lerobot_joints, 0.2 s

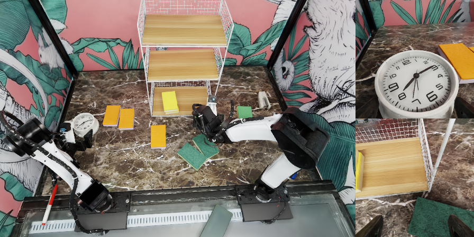R joints 44 89 39 3 38 37, 328 -126 91, 81 -7 -59, -13 -99 -6, 79. L joints 49 122 20 77 56 21, 318 448 35, 96 -17 -23, -17 -98 1, 90. Camera -190 38 838, 57 -4 -82, -6 -100 0
{"right_j1.pos": 44.5, "right_j2.pos": 89.3, "right_j3.pos": 39.2, "right_j4.pos": 2.9, "right_j5.pos": 37.8, "right_j6.pos": 37.4, "right_grip.pos": 86, "left_j1.pos": 48.9, "left_j2.pos": 121.6, "left_j3.pos": 20.1, "left_j4.pos": 77.0, "left_j5.pos": 55.6, "left_j6.pos": 20.7, "left_grip.pos": 97}

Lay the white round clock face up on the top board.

{"right_j1.pos": 41.3, "right_j2.pos": 81.4, "right_j3.pos": 34.1, "right_j4.pos": -3.6, "right_j5.pos": 34.8, "right_j6.pos": 39.6, "right_grip.pos": 87, "left_j1.pos": 49.2, "left_j2.pos": 121.3, "left_j3.pos": 20.9, "left_j4.pos": 75.2, "left_j5.pos": 56.7, "left_j6.pos": 21.6, "left_grip.pos": 97}
